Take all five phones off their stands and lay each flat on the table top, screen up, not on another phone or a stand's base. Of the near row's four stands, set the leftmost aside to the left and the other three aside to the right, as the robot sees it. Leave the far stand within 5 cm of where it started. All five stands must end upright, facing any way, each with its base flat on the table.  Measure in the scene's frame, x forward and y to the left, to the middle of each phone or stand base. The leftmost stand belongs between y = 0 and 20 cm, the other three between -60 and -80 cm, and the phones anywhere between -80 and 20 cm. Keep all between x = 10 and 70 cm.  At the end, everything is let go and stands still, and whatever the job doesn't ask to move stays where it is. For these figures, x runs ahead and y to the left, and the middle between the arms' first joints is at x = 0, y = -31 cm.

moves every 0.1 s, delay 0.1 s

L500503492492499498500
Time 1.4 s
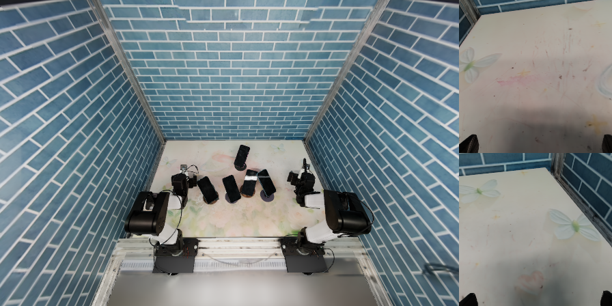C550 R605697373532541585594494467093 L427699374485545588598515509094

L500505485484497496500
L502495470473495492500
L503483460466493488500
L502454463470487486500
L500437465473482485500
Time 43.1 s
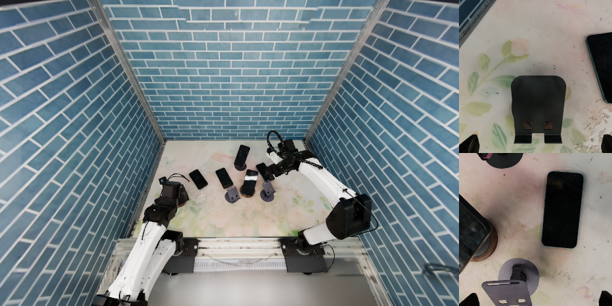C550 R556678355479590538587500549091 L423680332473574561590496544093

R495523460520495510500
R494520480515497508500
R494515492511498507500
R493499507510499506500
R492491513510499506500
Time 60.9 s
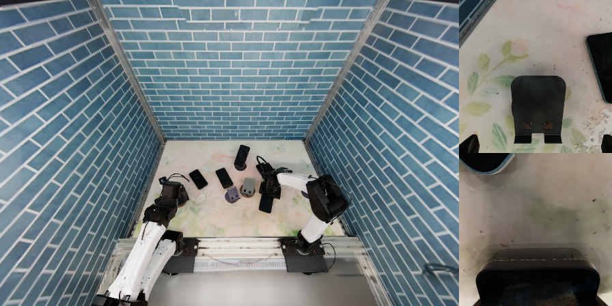C550 R554716345502600504594499465071 L423680332473574562590496544093

R501500498
hold
hold
hold
hold
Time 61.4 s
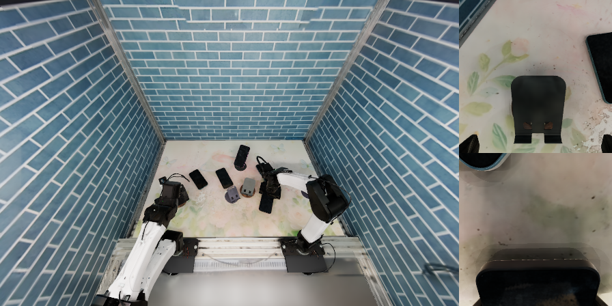C550 R554716345502600503594499465071 L423680332473574562590496544093

R500500500500500500521
R500500500500500500521
R500500501500500500516
hold
hold
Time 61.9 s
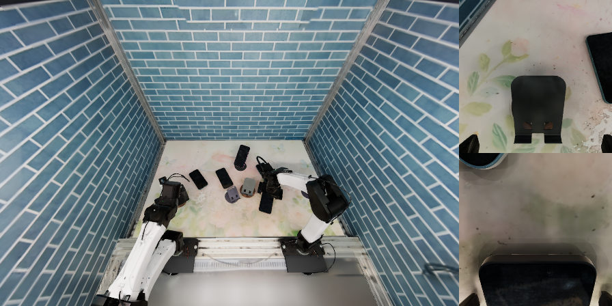C550 R554716345502600503594499465091 L423680332473574562590496544093

hold
R501488497499500500500
R502476494498500499500
R507456494502502494500
R511437498508505491500
R505422507520507490500
R497417513529509490500
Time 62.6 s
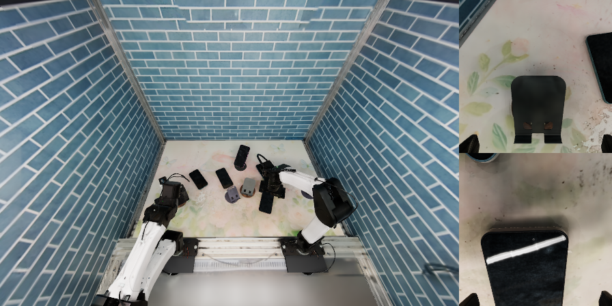C550 R556702343508600506593495464091 L423680332473574562590496544093

R481431515532509491500
R469445516532509493500
R451469514529506494500
R437485512527504495500
R436502510523502495500
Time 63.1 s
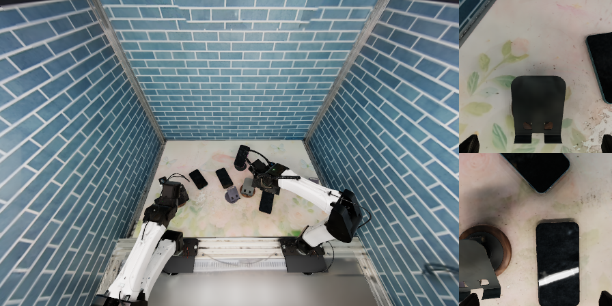C550 R539685345517591537594497465091 L423680332473574562590496544093

R440511509521502496500
R460508509517503498500
R473502511515503500500
R486494512512504502500
R491489513511504503500
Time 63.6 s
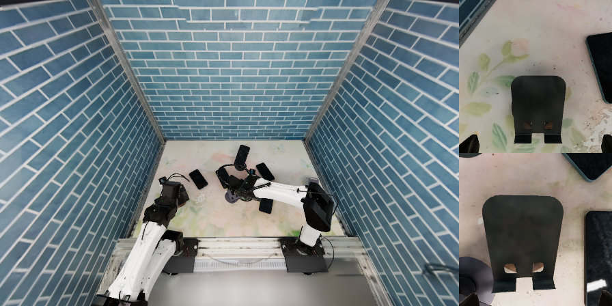C550 R523694343522586547595493468091 L423680332473574562590496544093

R494488512509503503500
R494488510508503502500
R494489509508502502500
R494489509507502502500
R496492507506502502500
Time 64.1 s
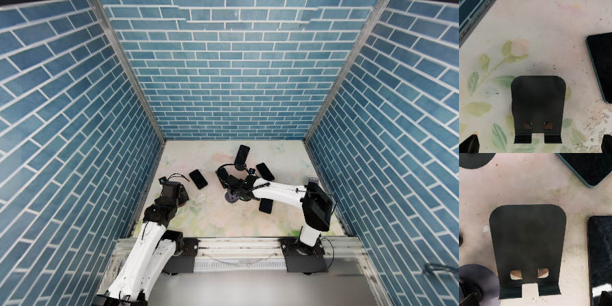C550 R522692345522583550594495466091 L423680332473574562590496544093

R497494505504501501500
R498497503
R499499501
hold
hold
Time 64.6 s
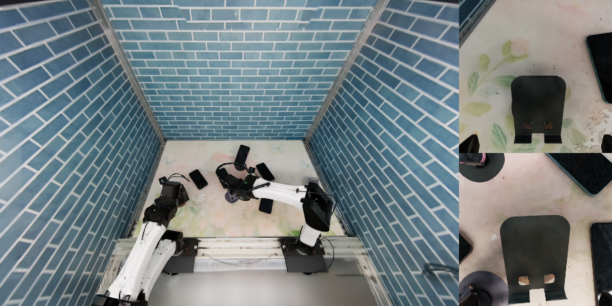C550 R522690347522582554594498465091 L423680332473574562590496544093

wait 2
R496507507500495506500
R491513515500490512500
R498527519498491510500
R505532522497493507500
R504526517498496505500
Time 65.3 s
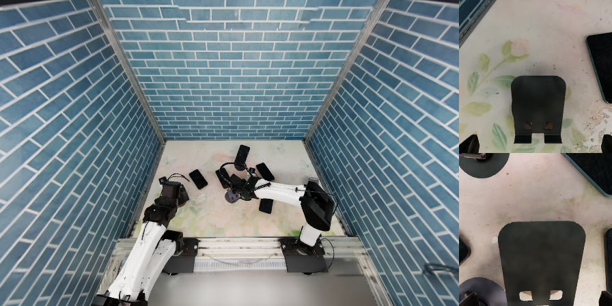C550 R523698351516583554595502469091 L423680332473574562590496544093

R504523510497497502500
R501515505498499501500
R500509504499500501500
R501505502
R501504501
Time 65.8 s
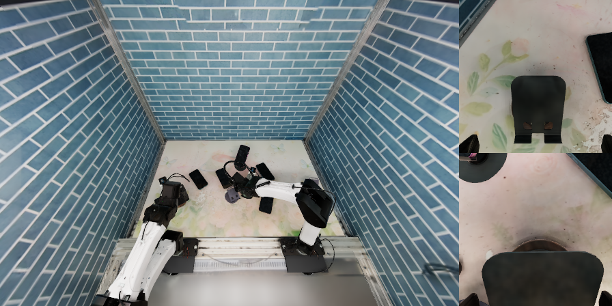C550 R523702354514583554595503470091 L423680332473574562590496544093

R502504501
R502504501
R502504501
R502504501
R502504500
R501504499
R501504498
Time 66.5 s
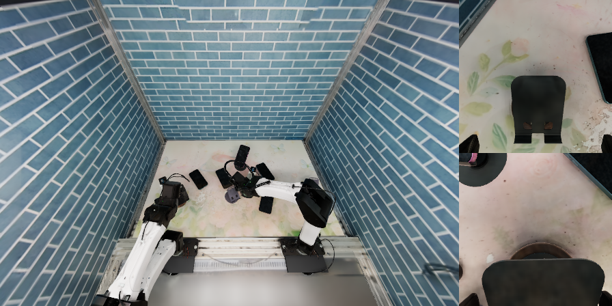C550 R524702355514582555595504469091 L423680332473574562590496544093

R501503497
R501503498
hold
hold
hold
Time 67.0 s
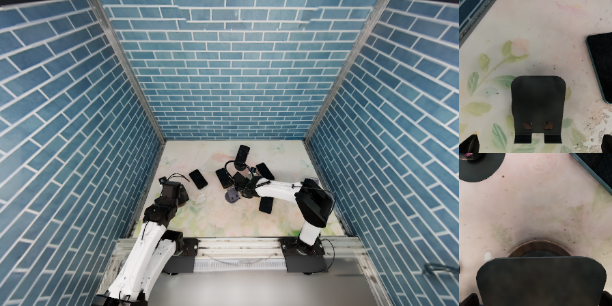C550 R524703355514583554595504470091 L423680332473574562590496544093

R500500500500500500464
R500500500500500500464
R500500500500500500480
R500499500500500500488
R500499500500500500488
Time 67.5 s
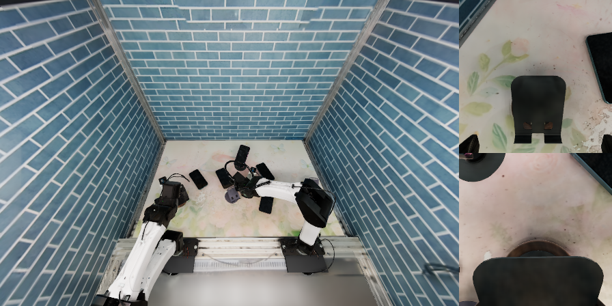C550 R524703355514583554595504470068 L423680332473574562590496544093

R500500500500500500488
R500488500501501501490
R500477500
R508459503
R515441505
R532440515503499503490
R545446523505496505490
R564464525505497503490
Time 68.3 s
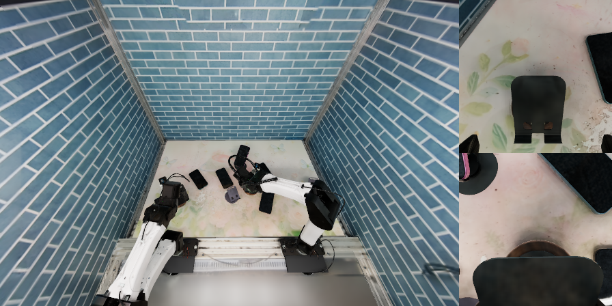C550 R533691358513584552595504468068 L423680332473574562590496544093

R574481523503497501490
R574489523503497500490
R570487528505497501490
R569481535510499502490
R571477541514501503490
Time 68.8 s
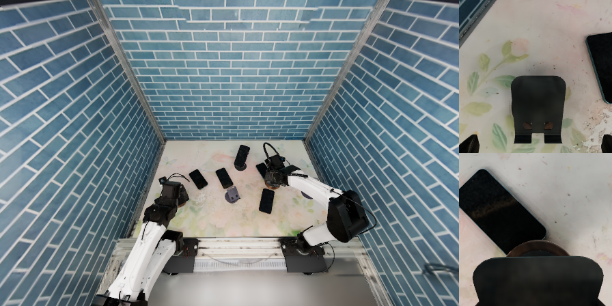C550 R569692364519587546592501461068 L423680332473574562590496544093

R563487538514503502490
R555497534514504501490
R530512523510502500490
R513525515506499500490
R500522510504498501490
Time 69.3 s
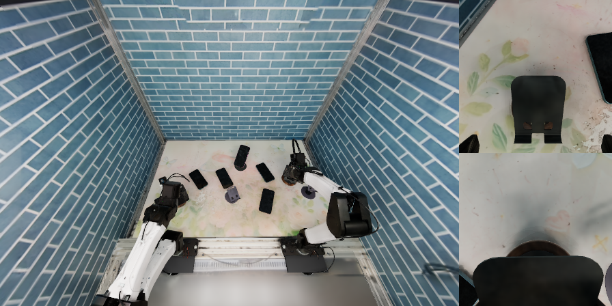C550 R593699369524585546587502451068 L423680332473574562590496544093

R497514510505498501490
R497499514507498501490
R497497511505499501490
R498497508504499500490
R499497507503499500490
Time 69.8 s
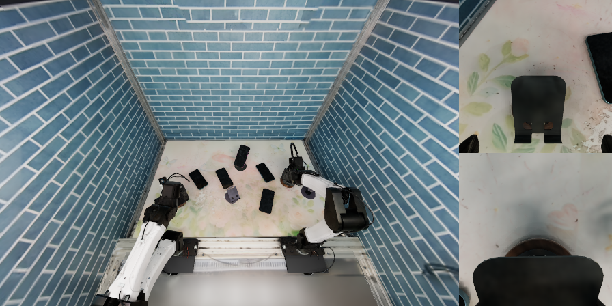C550 R592703370522585548588504453068 L423680332473574562590496544093

R499497506503499500490
R499497506503499500490
R499497505503500500490
R499497504
R499497503
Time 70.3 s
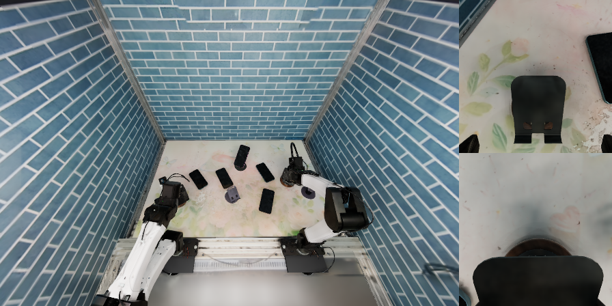C550 R592703370522584549588504453068 L423680332473574562590496544093

R499497503
R500498502
R500498502
R500498502
R500498501
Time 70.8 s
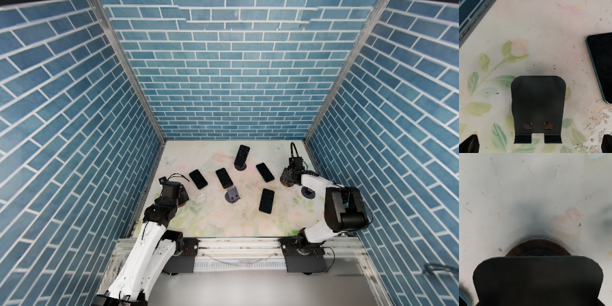C550 R592703371522584550588505453068 L423680332473574562590496544093

R501498501
R501498501
R501498501
R500498501
R500498501
R501498501
R501498501
R501498501501500500527
R500498501501500500527
R500499500500500500519
R499500498
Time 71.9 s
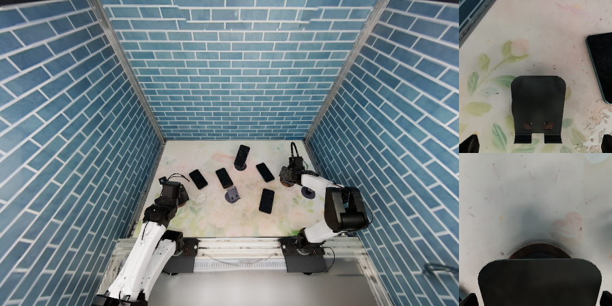C550 R592702372522583551588505453093 L423680332473574562590496544093

R500501497
R500501497
R499493487497501500500
R497486478495502500500
R495472478498505498500
R491463482502507497500
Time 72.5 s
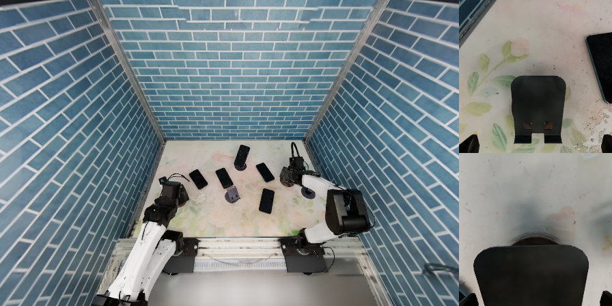C550 R592699368523584549587504451093 L423680332473574562590496544093

R476470496505509495500
R465480505507510494500
R445488513507507492500
R435493516507505491500
R430494519507503491500
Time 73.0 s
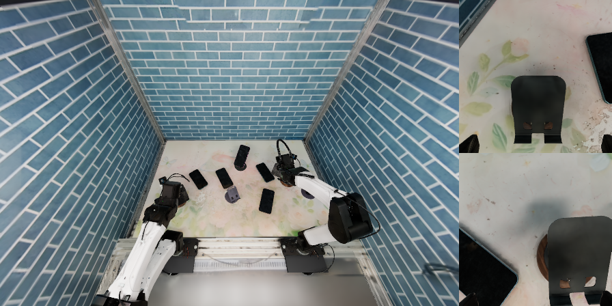C550 R571690371530577556587503450093 L423680332473574562590496544093

R431493521508503490500
R435494523507503489500
R435496525507502488500
R435499526506502488500
R435501527506501488500
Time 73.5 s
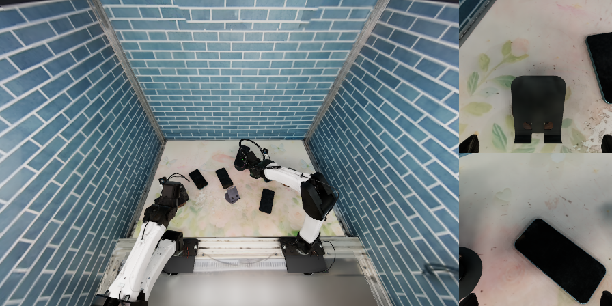C550 R537687384533568565589500455093 L423680332473574562590496544093

R439501526506501490500
R445501524506501491500
R462501517504501493500
R475502512503501494500
R493504503501502494500
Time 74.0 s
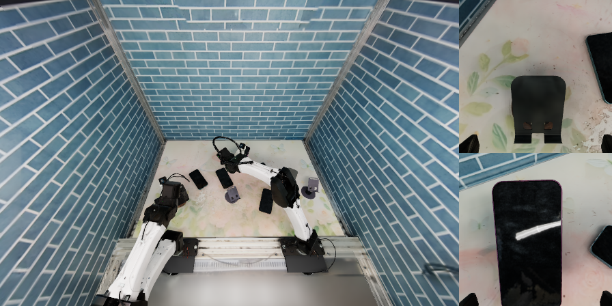C550 R512686395533561572590502457093 L423680332473574562590496544093

R501505500500502494500
R505507497499502494500
R504507497499501494500
R503507498499501494500
R502507498499501495500
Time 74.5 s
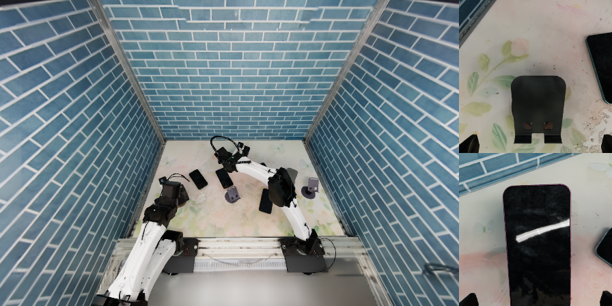C550 R512686396535560572590501455093 L423680332473574562590496544093

R501507498499500496500
R501505498499500497500
R501502499
hold
hold
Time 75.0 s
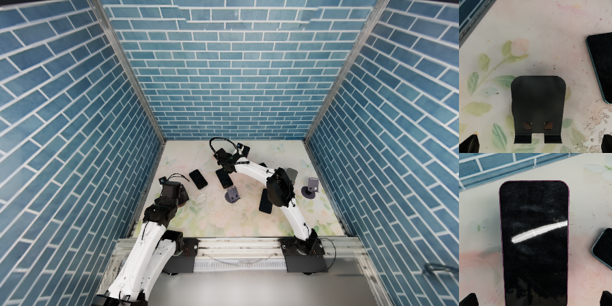C550 R513687396538559572589498455093 L423680332473574562590496544093

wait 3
R500500510500497502500
R499498520499495503500
R503498530500494504500
R508498537500495505500
R511504539501497506500
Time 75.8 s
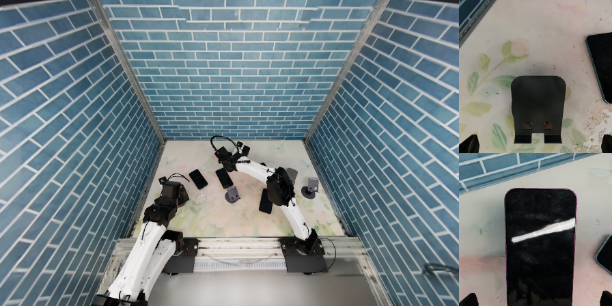C550 R515687401536559573590497458093 L423680332473574562590496544093

R510509538501497505500
R505512528501497505500
R502512521500497504500
R499506512500498504500
R499503506500500503500
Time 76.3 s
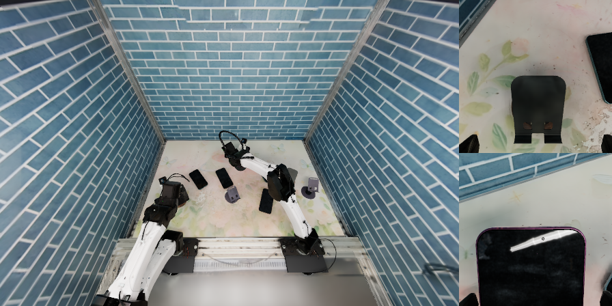C550 R520692410536559572590497457093 L423680332473574562590496544093

R498500505
R498498505501500503500
R498497504501500503500
R499497504501500503500
R499497504501500503500
R499497504501500503500
R499498503
R499498503
